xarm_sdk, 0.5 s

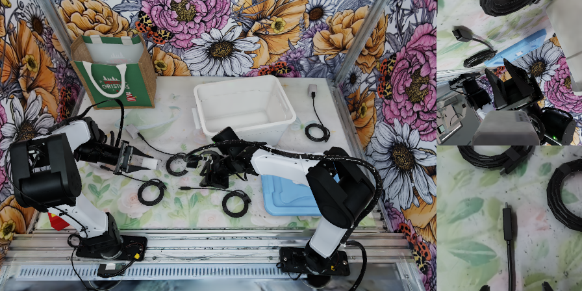R 216 49 68, -3 64 -77, 100 5 0, 33. L 229 221 133, 7 -91 -41, 88 -14 46, 34. Camera -162 -7 844, 55 2 -83, 6 -100 2
right.set_servo_cartesian([216.1, 48.7, 67.8, 179.8, -39.9, 92.9])
right.set_gripper_position(301)
left.set_servo_cartesian([228.7, 220.8, 133.2, 131.8, 51.9, 39.8])
left.set_gripper_position(303)

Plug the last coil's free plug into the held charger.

right.set_servo_cartesian([213.7, 52.1, 64.8, 181.2, -40.8, 93.0])
right.set_gripper_position(309)
left.set_servo_cartesian([228.9, 220.8, 133.5, 131.7, 51.9, 39.8])
left.set_gripper_position(0)
